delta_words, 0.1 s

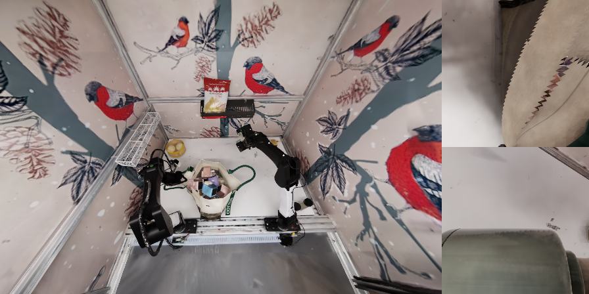R 170 701 613, -5 84 54, 86 -23 45, 81. L -227 710 336, 53 81 26, 84 -54 -3, 10. Camera 884, 0 76 65, 100 0 0

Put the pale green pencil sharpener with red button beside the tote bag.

R right 16 down 18 away 41 tipaway 3 cw 8 tipleft 6 close 40 L right 0 close 6
